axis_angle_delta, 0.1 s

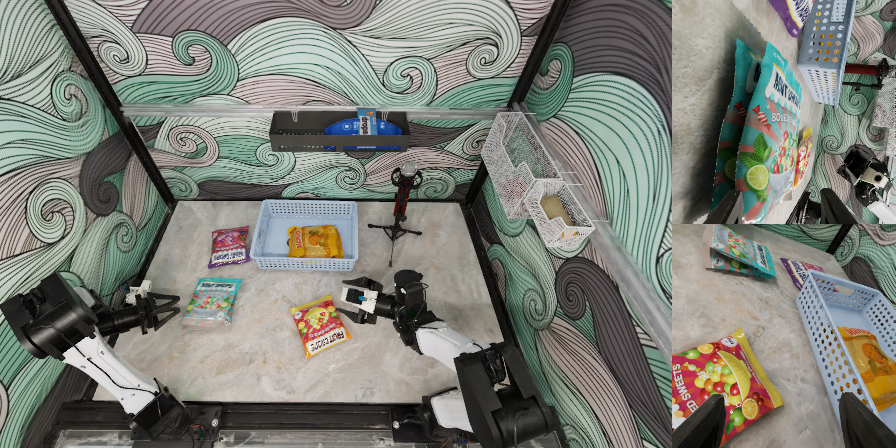R 269 -91 150, 36 89 -28, 88 -23 41, 66. L 277 385 72, 51 -79 -35, 21 -28 94, 45. Camera -118 -74 912, 64 1 -77, 1 -100 0

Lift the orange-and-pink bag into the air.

right position: 0.1 0.0 0.3; rotation: -0.29 -0.95 0.11 9.0; gripper: 6.7
left position: -0.7 -1.8 3.5; rotation: 0.79 0.49 0.37 8.2; gripper: 4.6
